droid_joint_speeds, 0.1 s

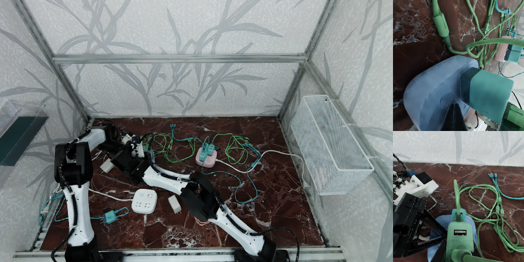R joints 60 148 127 -25 46 35, 421 177 105, 86 6 -51, 8 -100 1, 26. L joints 5 137 104 -60 49 5, 445 211 41, 1 -76 -65, 2 -65 76, 0. Camera -113 -64 902, 64 -1 -77, -1 -100 0

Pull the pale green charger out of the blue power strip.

[-0.05, -0.39, -0.41, -0.17, -0.38, -0.28, 0.87, 0.00, 0.00, 0.00, 0.00, 0.00, 0.00, 1.00]
